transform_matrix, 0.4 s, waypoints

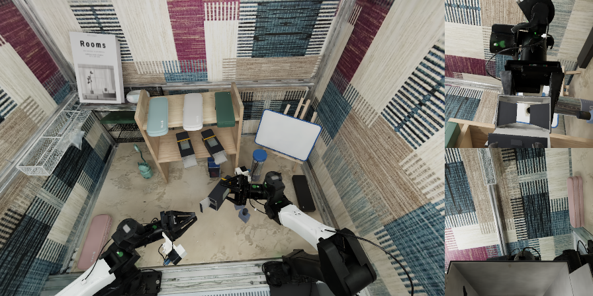R 253 -54 254, 15 99 -1, -16 2 -99, 61. L 144 58 273, 28 -96 6, -10 -10 -99, 22. Camera -83 -31 900, 64 -4 -77, -6 -100 0
right matrix: 0.975 -0.161 0.151 0.253 -0.150 0.019 0.989 -0.054 -0.162 -0.987 -0.006 0.254; gripper: 0.061
left matrix: -0.956 -0.098 0.275 0.144 -0.266 -0.095 -0.959 0.058 0.121 -0.991 0.065 0.273; gripper: 0.022

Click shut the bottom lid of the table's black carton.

right matrix: 0.975 -0.160 0.152 0.254 -0.151 0.017 0.988 -0.054 -0.161 -0.987 -0.007 0.254; gripper: 0.058
left matrix: -0.932 -0.099 0.350 0.168 -0.342 -0.083 -0.936 0.067 0.122 -0.992 0.044 0.269
